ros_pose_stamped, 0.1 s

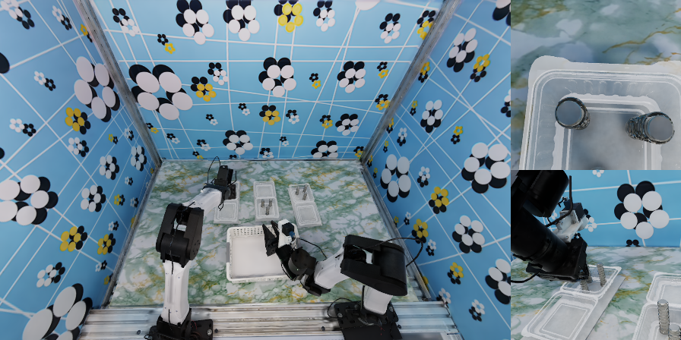R 279 -9 158, 93 38 1, 37 -91 -20, 34. L 525 154 56, 61 -4 -79, -7 -100 0, 26. Camera -74 84 878, 66 -7 -75, -10 -99 1
right_pose: {position: {x: 0.2793, y: -0.0089, z: 0.1582}, orientation: {x: -0.699, y: -0.066, z: -0.682, w: 0.205}}
right_gripper: {position: 0.0340}
left_pose: {position: {x: 0.5253, y: 0.1536, z: 0.0556}, orientation: {x: 0.946, y: -0.032, z: 0.322, w: 0.008}}
left_gripper: {position: 0.0257}

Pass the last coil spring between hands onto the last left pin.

right_gripper: {position: 0.0347}
left_pose: {position: {x: 0.5175, y: 0.1514, z: 0.1272}, orientation: {x: 0.927, y: -0.026, z: 0.372, w: 0.026}}
left_gripper: {position: 0.0260}
